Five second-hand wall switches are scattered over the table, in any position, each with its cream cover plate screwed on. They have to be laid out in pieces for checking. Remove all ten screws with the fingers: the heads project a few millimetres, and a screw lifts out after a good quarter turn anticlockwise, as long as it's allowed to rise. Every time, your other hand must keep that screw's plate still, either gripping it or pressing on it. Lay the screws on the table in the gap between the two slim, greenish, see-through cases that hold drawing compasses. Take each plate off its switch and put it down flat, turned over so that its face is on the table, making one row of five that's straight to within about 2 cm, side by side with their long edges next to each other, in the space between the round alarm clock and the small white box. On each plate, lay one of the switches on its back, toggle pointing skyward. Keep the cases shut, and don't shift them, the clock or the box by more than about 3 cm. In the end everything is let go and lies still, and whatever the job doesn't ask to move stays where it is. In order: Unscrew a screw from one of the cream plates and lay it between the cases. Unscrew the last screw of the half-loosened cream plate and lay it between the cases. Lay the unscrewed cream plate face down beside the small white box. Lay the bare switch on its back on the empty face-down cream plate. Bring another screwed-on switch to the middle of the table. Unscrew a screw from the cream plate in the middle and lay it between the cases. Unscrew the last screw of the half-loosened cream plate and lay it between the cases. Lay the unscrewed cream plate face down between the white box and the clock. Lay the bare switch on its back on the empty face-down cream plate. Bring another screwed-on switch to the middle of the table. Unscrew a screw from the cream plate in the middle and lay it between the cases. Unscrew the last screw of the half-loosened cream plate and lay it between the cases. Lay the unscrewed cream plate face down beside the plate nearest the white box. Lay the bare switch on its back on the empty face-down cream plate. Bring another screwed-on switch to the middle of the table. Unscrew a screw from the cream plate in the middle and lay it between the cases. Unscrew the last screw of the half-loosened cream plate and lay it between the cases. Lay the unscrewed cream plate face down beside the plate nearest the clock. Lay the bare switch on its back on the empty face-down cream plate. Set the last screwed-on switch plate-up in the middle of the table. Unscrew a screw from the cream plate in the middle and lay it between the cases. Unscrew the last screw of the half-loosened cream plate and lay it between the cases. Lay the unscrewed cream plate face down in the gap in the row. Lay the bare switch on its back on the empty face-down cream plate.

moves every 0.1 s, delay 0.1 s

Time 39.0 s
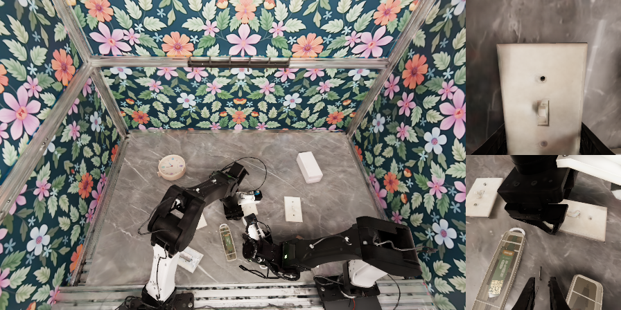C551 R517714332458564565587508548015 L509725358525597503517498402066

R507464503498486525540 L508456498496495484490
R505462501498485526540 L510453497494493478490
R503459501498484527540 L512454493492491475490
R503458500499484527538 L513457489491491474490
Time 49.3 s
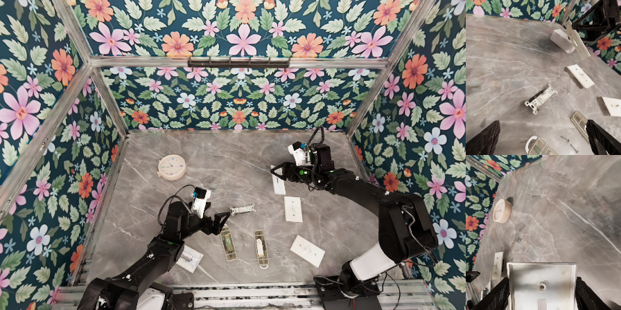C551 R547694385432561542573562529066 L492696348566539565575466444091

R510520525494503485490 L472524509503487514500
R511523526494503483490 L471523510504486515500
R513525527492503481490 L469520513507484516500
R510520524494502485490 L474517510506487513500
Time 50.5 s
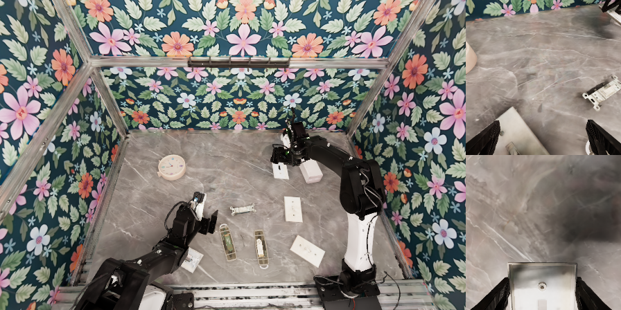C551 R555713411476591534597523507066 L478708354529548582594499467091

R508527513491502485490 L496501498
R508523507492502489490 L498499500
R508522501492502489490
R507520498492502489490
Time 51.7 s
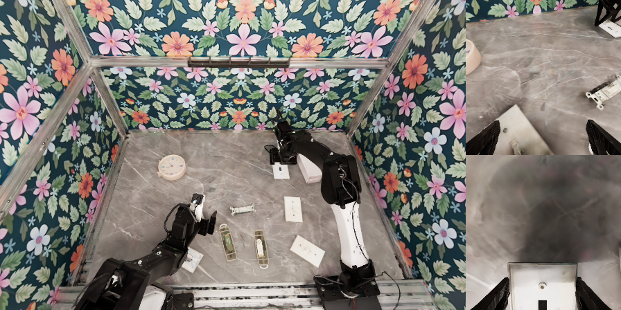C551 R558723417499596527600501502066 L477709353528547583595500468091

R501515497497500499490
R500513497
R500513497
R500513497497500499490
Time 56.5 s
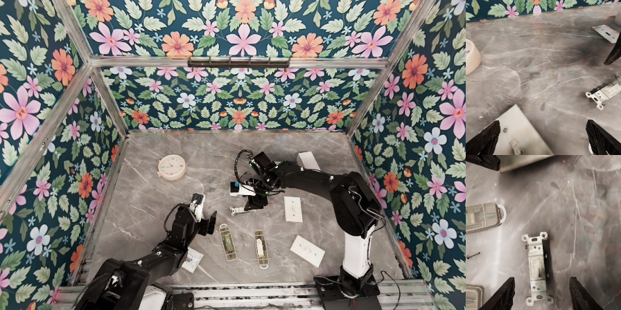C551 R515714362451587494489501599057 L477709353528547583595500468091

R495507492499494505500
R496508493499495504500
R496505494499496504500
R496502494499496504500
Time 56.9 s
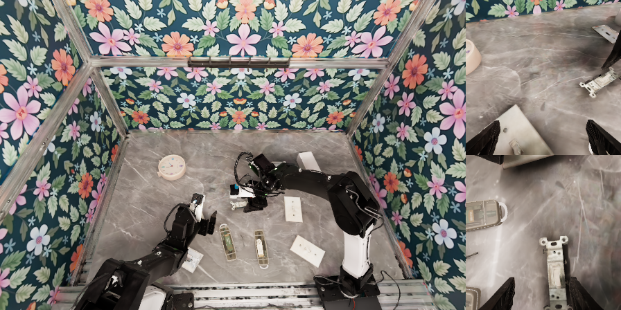C551 R515717361450587493487501599057 L477709353528547583595500468091

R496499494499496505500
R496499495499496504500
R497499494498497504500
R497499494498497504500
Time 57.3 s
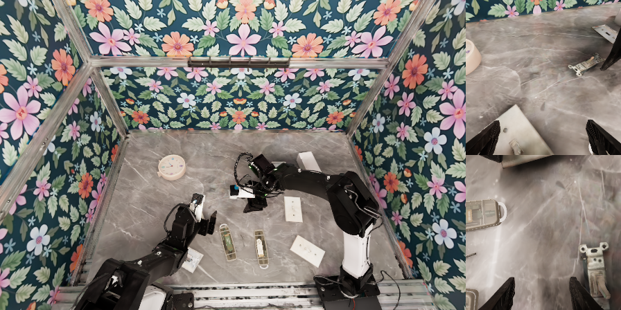C551 R515717361450586492486501599057 L477709353528547583595500468091

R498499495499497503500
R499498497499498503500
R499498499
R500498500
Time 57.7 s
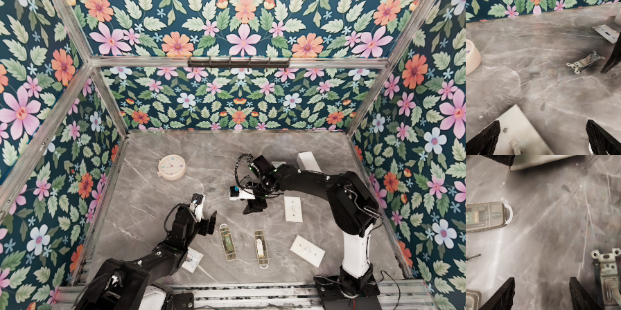C551 R514718359448584489484502599057 L477709353528547583595500468091

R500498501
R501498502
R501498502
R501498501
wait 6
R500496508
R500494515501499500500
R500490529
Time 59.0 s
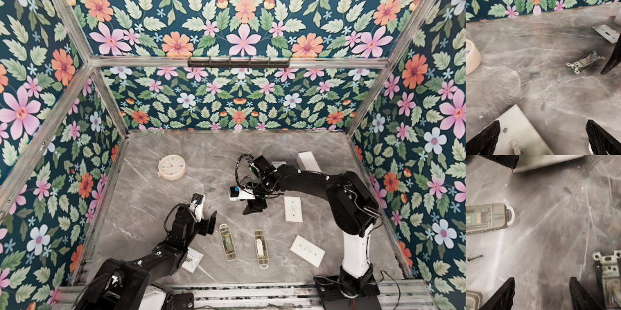C551 R514717360447584489483502599057 L477709353528547583595500468091

R500489539500498500500
R502496534498497498500
R504502526496497497500
R504505517495496497500
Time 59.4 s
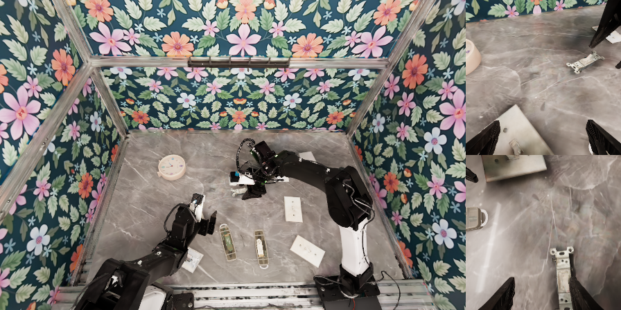C551 R513711373445583493484497599057 L477709353528547583595500468091

R503506515495496497500
R502506511496496498500
R503511507496497498500
R503514504496498498500
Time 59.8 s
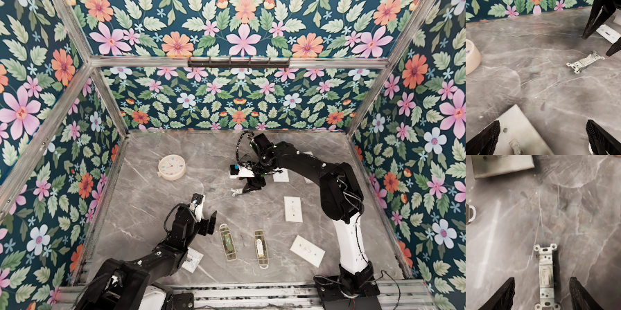C551 R513711379446584491481498598057 L477709353528547583595500468091

R502516503496498498500
R500515504497498499500
R500515503497498499500
R500515502
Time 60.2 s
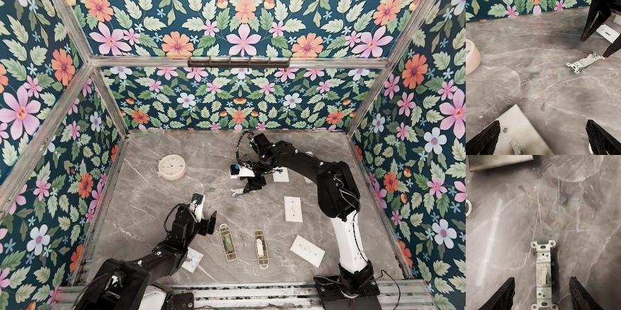C551 R514713381447584489480500598057 L477709353528547583595500468091

R500515501
R499512500
R499510500
R499510500
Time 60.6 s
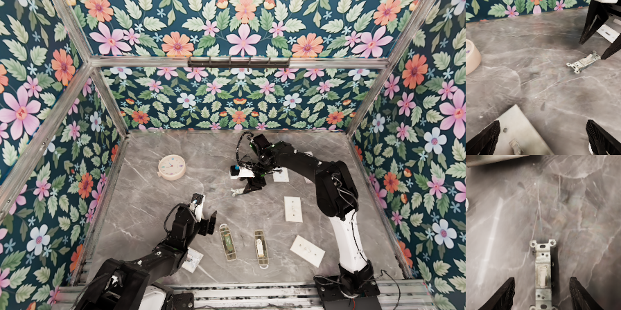C551 R514715381448585488479501598057 L477709353528547583595500468091

R499509501
R499509501
R499510500
R500508501
R499503501
R499499502
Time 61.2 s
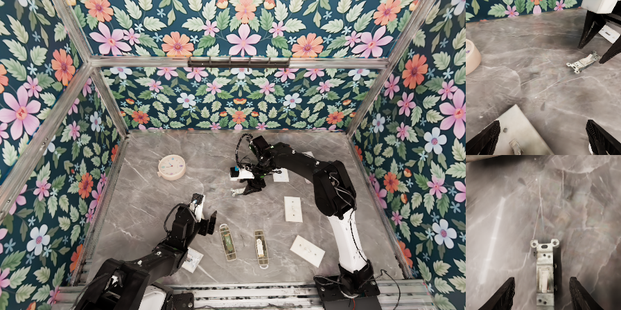C551 R514718380449585486479503598057 L477709353528547583595500468091

R499497502
hold
hold
hold
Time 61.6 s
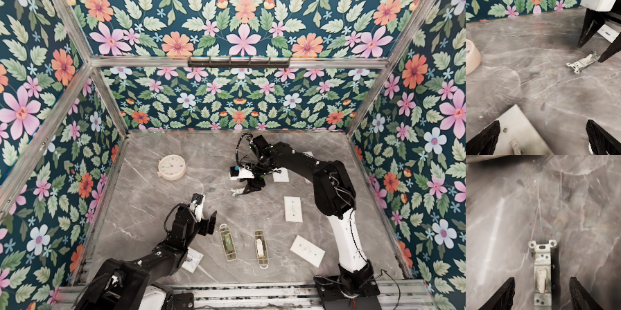C551 R514717381448584487479502598057 L477709353528547583595500468091

hold
R499507501
R499513502
R498521503
R499526502
R500524500
R502521498
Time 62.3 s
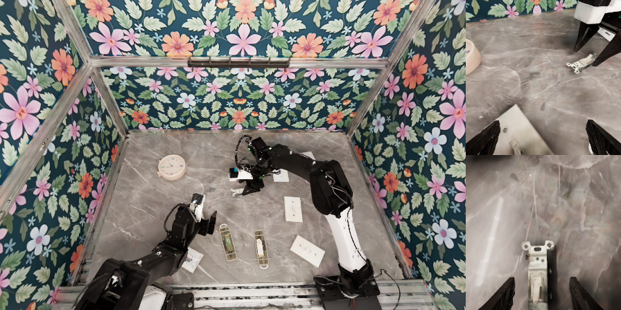C551 R513723382448584487479502598057 L477709353528547583595500468091

R503514496
R503509496
R503506496
R503504497
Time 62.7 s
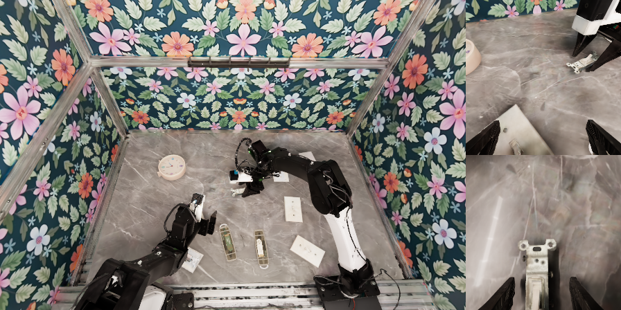C551 R513725382448584487479502598057 L477709353528547583595500468091

R502504497
R503504496
R502504496
R502503496
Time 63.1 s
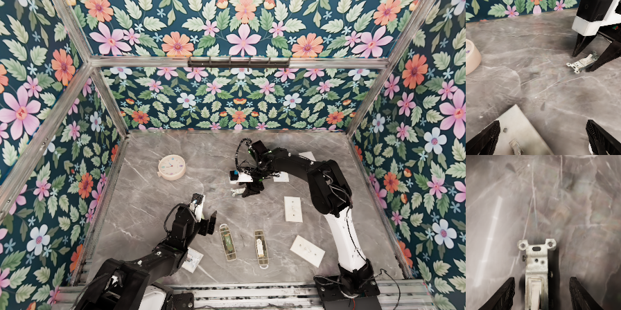C551 R514726381448584487479502598057 L477709353528547583595500468091

R501500498500499500480
R500499499501499500480
R500498500501500501460
R500498500500500500463
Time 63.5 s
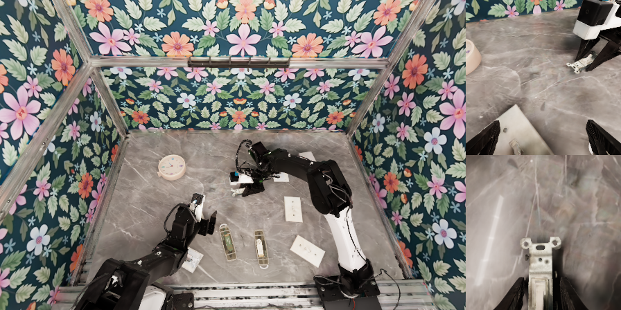C551 R514727381448584486478503598021 L477709353528547583595500468091

R500489501500501500479
R500482501501503500481
R502473503501510500481
R505464506501518501481
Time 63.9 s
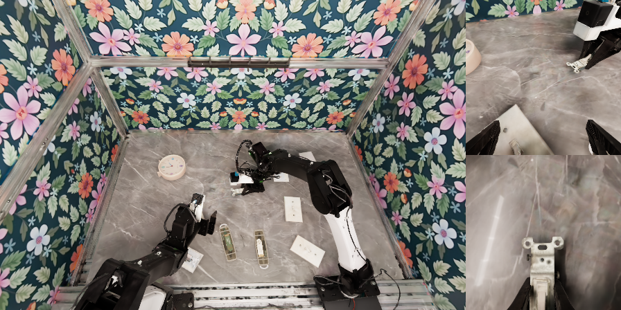C551 R514726381448584486480503598021 L477709353528547583595500468091

R511461511502525500490
R514463518503528500490
R518471525503530500490
R522478527503531499490
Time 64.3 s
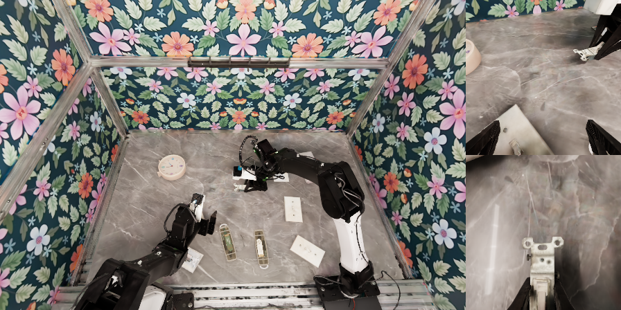C551 R518717382446584497501504600021 L477709353528547583595500468091

R524483527502531499490
R524483527503531499490
R524482528504531500490
R524482529505531500490
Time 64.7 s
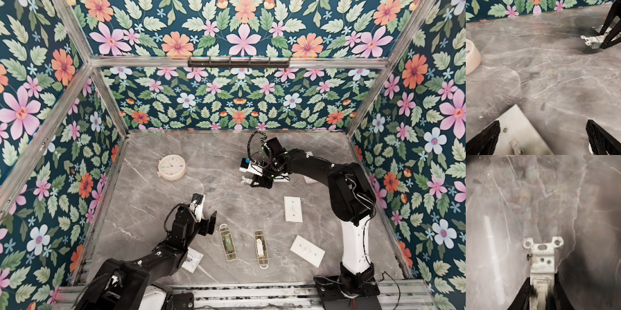C551 R526716386449586510529506596021 L477709353528547583595500468091

R525483530505531500490
R525484530505532500490
R526485530505532500490
R527485530506532500490
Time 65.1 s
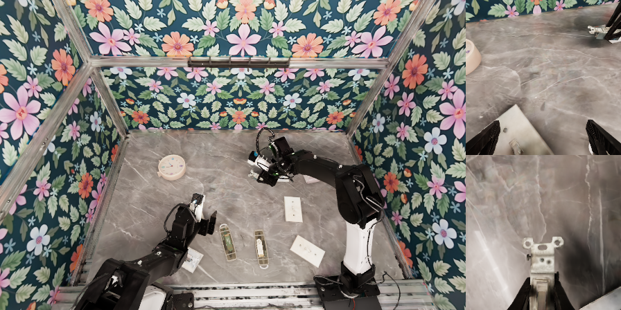C551 R533715391455587521551505586021 L477709353528547583595500468091

R527485530506532500490
R528486530506532500490
R528486530507532500490
R529487530507532500490
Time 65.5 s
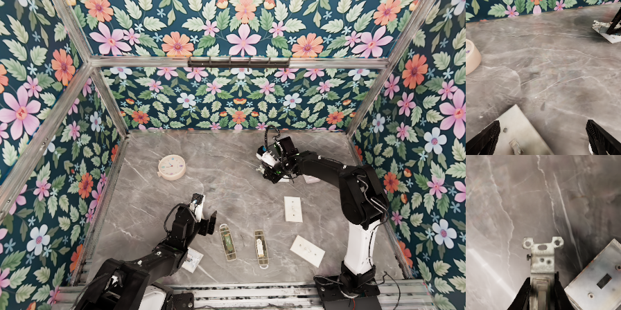C551 R540716396464587532572504569021 L477709353528547583595500468091

R529488529507532500490
R529489529507532500490
R529493528507532500490
R529498527506532500490
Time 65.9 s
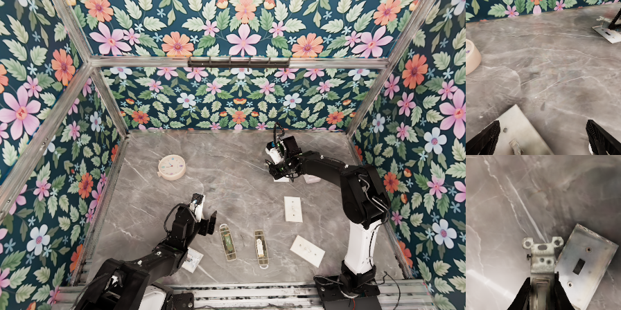C551 R548716402475587541588503547021 L477709353528547583595500468091

R526505524506532499490
R522511521505529499490
R517514518504525499490
R514515515504521499490
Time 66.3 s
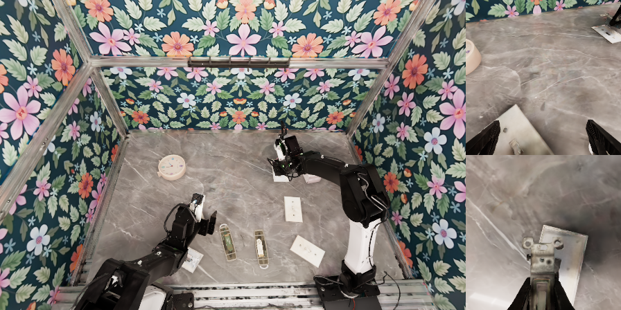C551 R555719406488587548598502521021 L477709353528547583595500468091

R510511513504518498490
R508509512505516498490
R507508511505514498490
R504504510505511498490
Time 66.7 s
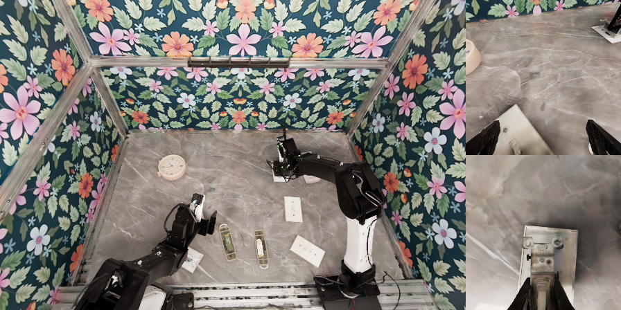C551 R557723407495587549600501509021 L477709353528547583595500468091

R502504509505508498490
R502506508505506498490
R502507508505505498490
R502507507504504498490
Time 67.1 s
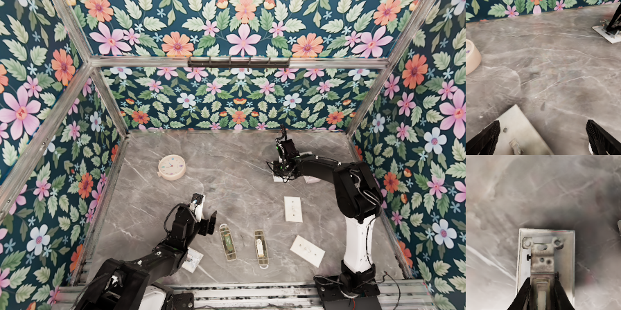C551 R557724408496587550600502505021 L477709353528547583595500468091

R502504507504504498490
R501502508504504498490
R502501507504504498490
R502501507504504498490
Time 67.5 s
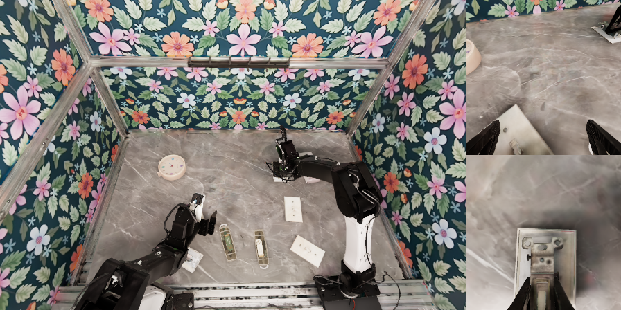C551 R557725408496587550600502505021 L477709353528547583595500468091

R502501507504504498490
R501501506503503498490
R501500504502502499490
R501499503
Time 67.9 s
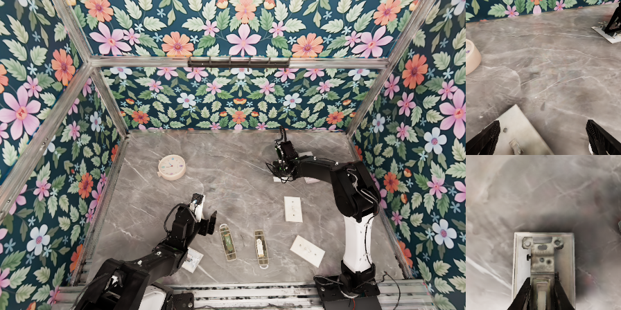C551 R558726409499585552600500502020 L477709353528547583595500468091

R500498502
hold
hold
hold
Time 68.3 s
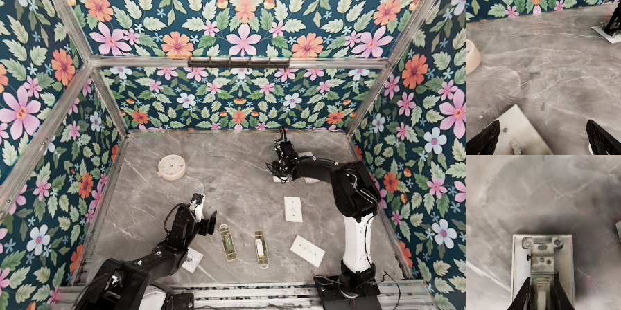C551 R558725410499585553600500501020 L477709353528547583595500468091

R499498500500500500514
R500498500
R500497500500500500531
R500496500500500500519
R499490500500500500510
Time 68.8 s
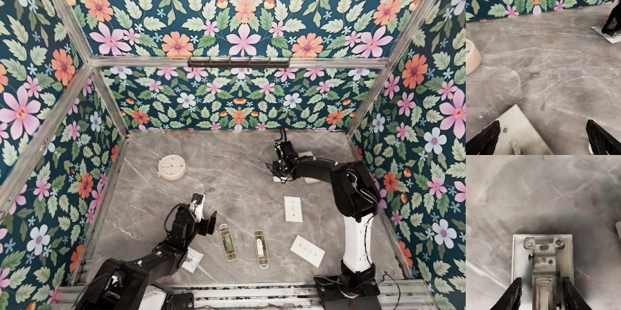C551 R558725410500585553600500501051 L477709353528547583595500468091

R500483500
R500475500
R500467500
R500463499
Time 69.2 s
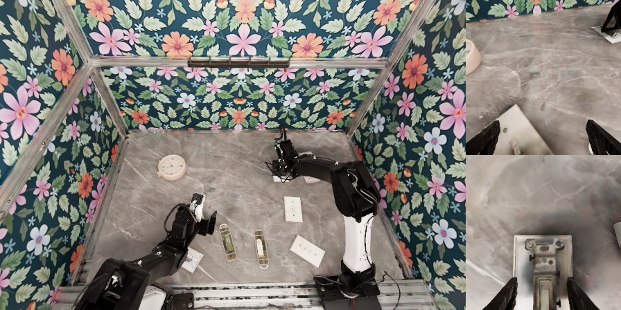C551 R558724410500586551600499501051 L477709353528547583595500468091

R500459499
R500457498
R501458498
R503457484494500500500
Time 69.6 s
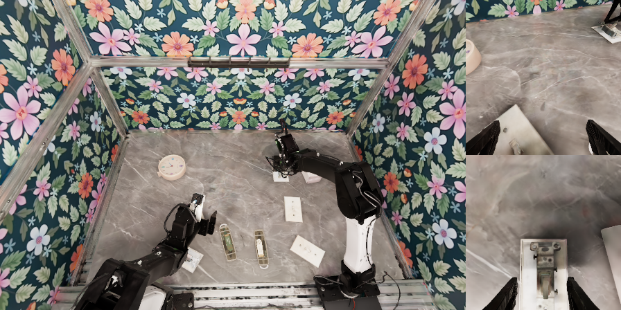C551 R557716411500585552600499501051 L477709353528547583595500468091

R505456470488501501500
R506466456484501501500
R507478446482501502500
R507491439480501501500
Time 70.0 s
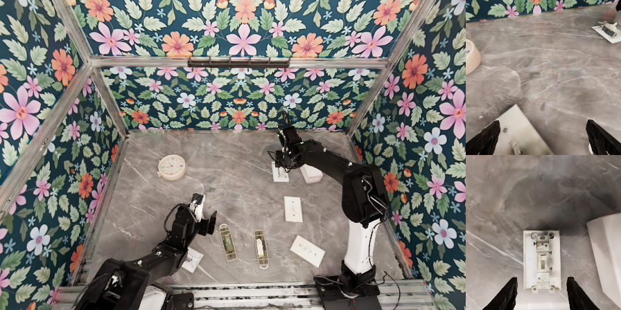C551 R559706404501590544600499500051 L477709353528547583595500468091

R505497452484501501500
R506501450483501501535
R507502448483501502535
R508501442481501502519
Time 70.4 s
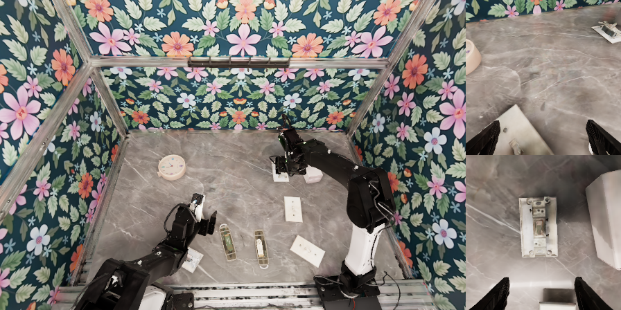C551 R560707392502596530600499498085 L477709353528547583595500468091

R505497454486501502500
R504497454485501502500
R505500450484501502500
R507502442481501502500
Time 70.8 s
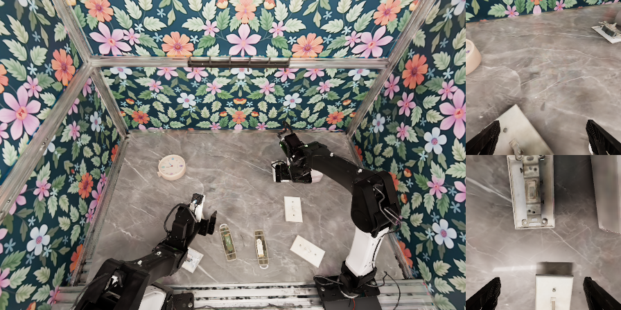C551 R561708381501599517600499497086 L477709353528547583595500468091

R506498453485501502500
R505499456485501502500
R504501458484502502500
R505504457483501502500
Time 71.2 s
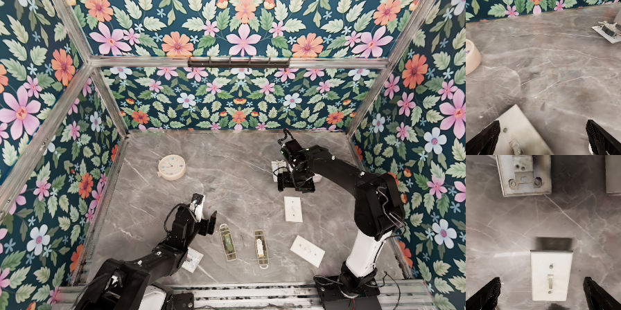C551 R563710372501600506600499496086 L477709353528547583595500468091

R504502461485501502500
R504504467485501502500
R503505472485501502500
R503507475485501502500
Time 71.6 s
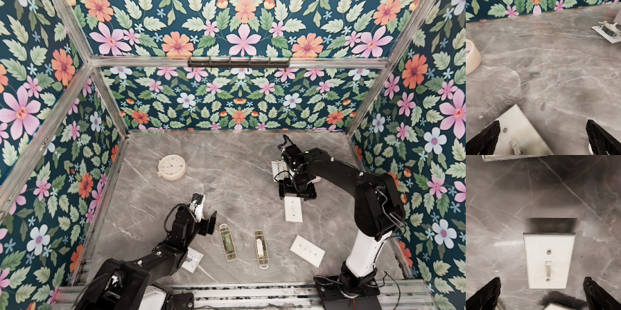C551 R563712365500600496600500495086 L477709353528547583595500468091

R504509477485501501500
R504508479487501500500
R504507483489501500500
R504506485492501501500
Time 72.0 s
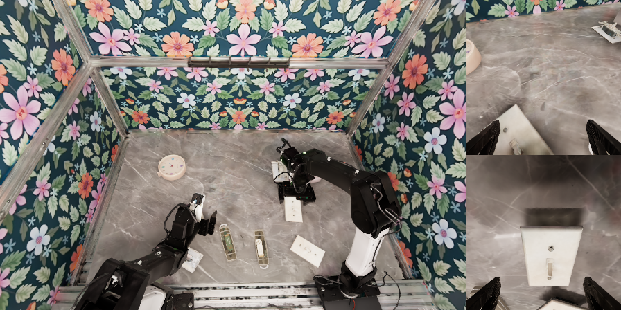C551 R563715362499599488600500494086 L477709353528547583595500468091

R504507486493501501500
R504506487493501500500
R504504487494500500500
R504503488494500500500
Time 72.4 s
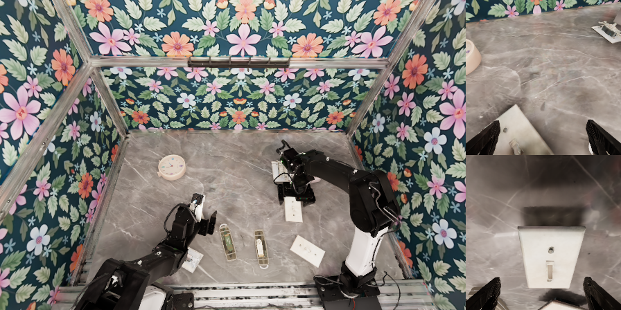C551 R563716362499599486600500494086 L477709353528547583595500468091

R504502488494500501500
R504501488494500501500
R504501487494500500500
R504501488495500500500
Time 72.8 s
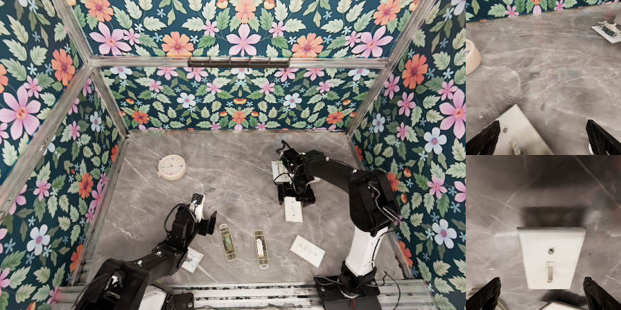C551 R563717361499599485600500494086 L477709353528547583595500468091

R503500490495500500500
R502499493497500500500
R501499497
hold
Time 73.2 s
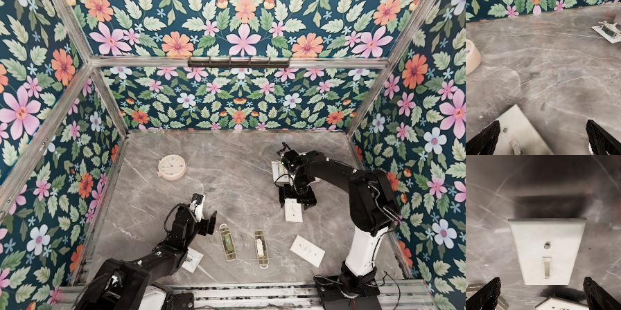C551 R564717359499598481600500493086 L477709353528547583595500468091

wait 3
R502507503
R503514505501499500500
R503520506
R501524506
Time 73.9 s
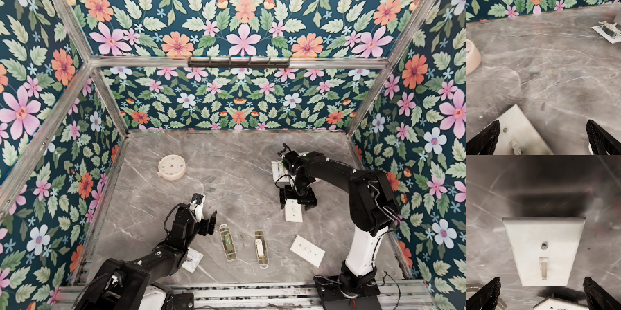C551 R565719358499598480600500493086 L477709353528547583595500468091

R499522506
R498518506503499500500
R498510506504499500500
R499505504503499500500
